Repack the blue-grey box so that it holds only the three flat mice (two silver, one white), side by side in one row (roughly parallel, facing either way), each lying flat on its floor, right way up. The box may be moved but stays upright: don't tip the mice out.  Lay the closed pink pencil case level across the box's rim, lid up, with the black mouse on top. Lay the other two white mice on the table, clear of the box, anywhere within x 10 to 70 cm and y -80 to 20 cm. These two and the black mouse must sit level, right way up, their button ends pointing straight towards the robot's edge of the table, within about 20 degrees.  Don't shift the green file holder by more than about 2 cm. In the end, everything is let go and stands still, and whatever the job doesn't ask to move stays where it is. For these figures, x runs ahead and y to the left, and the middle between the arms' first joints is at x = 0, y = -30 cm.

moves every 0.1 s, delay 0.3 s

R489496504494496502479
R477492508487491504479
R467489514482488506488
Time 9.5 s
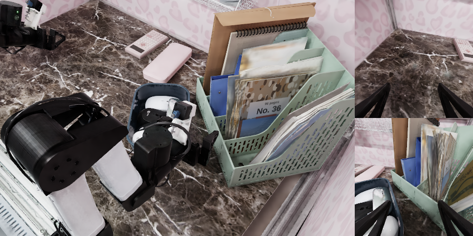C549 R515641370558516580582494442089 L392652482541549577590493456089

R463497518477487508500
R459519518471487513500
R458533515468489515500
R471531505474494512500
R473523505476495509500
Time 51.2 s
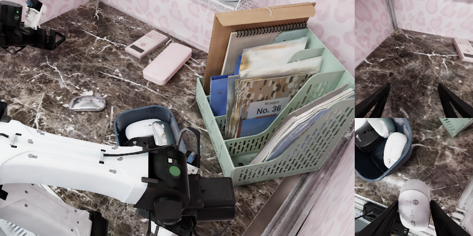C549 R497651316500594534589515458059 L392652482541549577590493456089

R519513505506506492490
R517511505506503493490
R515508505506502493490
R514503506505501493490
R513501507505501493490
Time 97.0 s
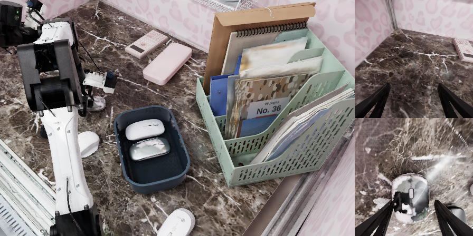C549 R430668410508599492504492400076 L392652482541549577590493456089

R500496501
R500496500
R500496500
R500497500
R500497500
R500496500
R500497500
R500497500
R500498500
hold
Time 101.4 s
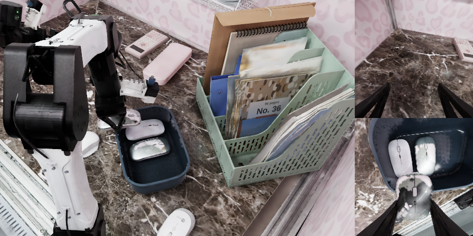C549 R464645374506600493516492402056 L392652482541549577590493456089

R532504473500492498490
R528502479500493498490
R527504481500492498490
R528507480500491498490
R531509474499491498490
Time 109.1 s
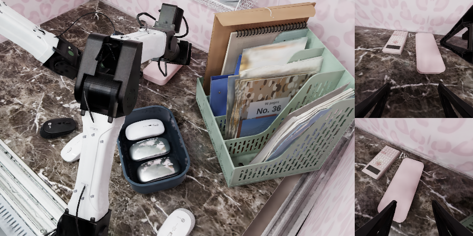C549 R499648449513570571599499483066 L464654438546552571585496448089

R495493533514487501500 L505513497502497504500
R494492527512488501500 L503511498502497504500
R494491525512489501500 L503509500502497504500
R495490527512489500500 L505509500502497504500
R495493523510490501500 L503510499502497504500
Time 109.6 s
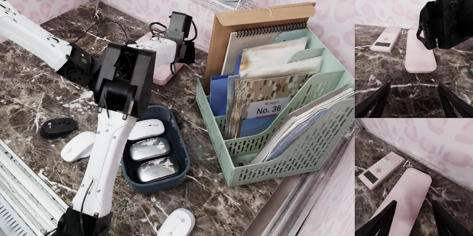C549 R500655461502562578600501497066 L471658434546553571585497447089

R495495519509491501500 L500511499502497504500
R495494517508492501500 L499510500502497504500
R494494515508492501500 L499510500502497504500
R494494515508493501500 L500509500502497504500
R494495514507493501500 L500509500502497504500
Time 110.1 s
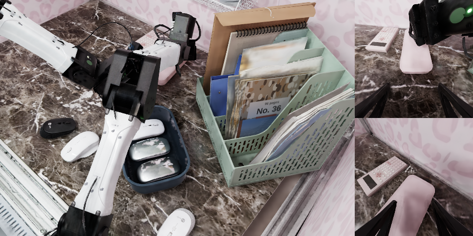C549 R500656468496557582600501505066 L474659433546553571585497447089

R495494512507494501500 L498509501502498504500
R495492510506494501500 L496508502502498504500
R495491507505495501500 L495508502502497504500
R495490507505496501500 L495508502502497504500
R495492505504496501500 L495508503502497503500
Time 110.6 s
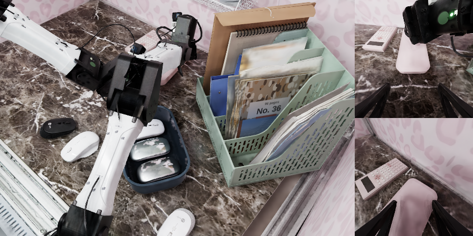C549 R500657471493554584600501508066 L476660432546553571585497447089

R494493505504496501500 L495507502502498503500
R495494505504496501500 L496506502501498503500
R497495504503497501500 L497504501
R499496503 L499502501
R500497502
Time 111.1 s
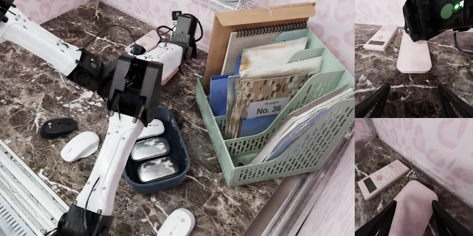C549 R499656472490553584599501511066 L475661433544554572586500449089

R501498501
hold
hold
hold
hold
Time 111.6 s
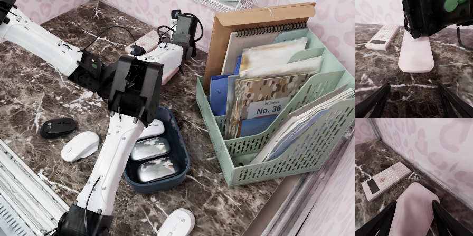C549 R499655473488551585599502513066 L475662433542554573586501449089

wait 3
R502506499 L502505502
R502512499 L505510504
R503516498 L507514506
R502522497 L509515506
R501526496 L510511508
R499529495 L510506511
R497529494 L511501515
R497522494 L508501513
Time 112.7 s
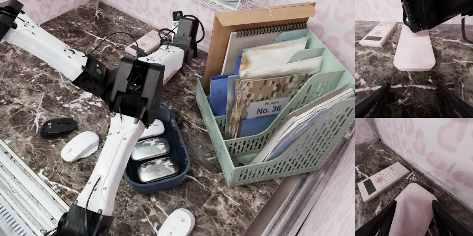C549 R500657473489549586599501513066 L476667433541554573586502450089

R497518494 L505501508
R497518493496501501500 L503501504
R497519493495501501500 L503501501
R497519492494501501500 L503501501
R497519492493501502500 L503501501
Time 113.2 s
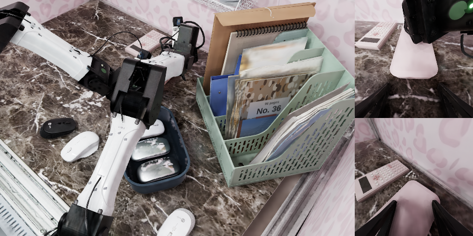C549 R500660474488546588599499513066 L479668437541553574587501451089

R497519492493501502500 L502501502
R496518492493501502500 L501501502
R497518492492501502500 L500501502
R497518492492501502500
R498518491492501502500
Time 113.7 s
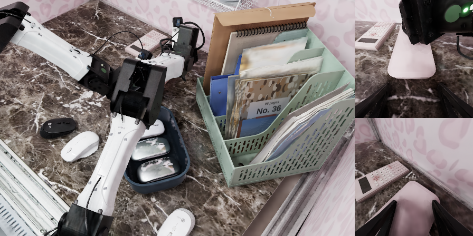C549 R500660474488545589599499514066 L480668437543554573586500449089

R498517492493501502500 L499502499
R498517492493501502500 L499502500
R497517493493501502500 L499502500
R497517492493501502500 L499502500
R498517492493501502500 L499501500
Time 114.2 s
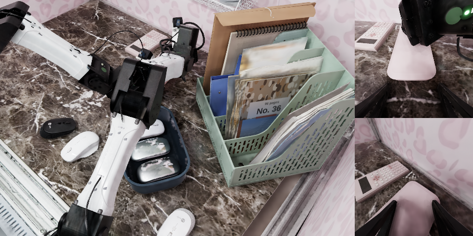C549 R500660474488544589599499514066 L480668437543554573586500449089

R498517492493501502500
R498517493493501502500
R498517493492501502500
R498507493492501502464
R499498494492501502464
R502489495493502501481
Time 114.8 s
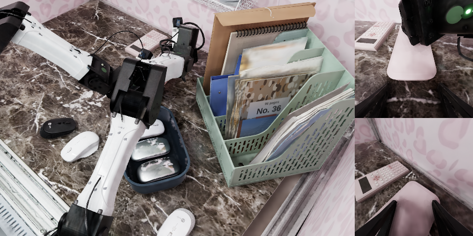C549 R500660474489544589599499513066 L480668437543554573586500449089

R507480496495502500500
R511474500497503500500
R514469504500503500500
R516470507504503499500
R515478509506502499500
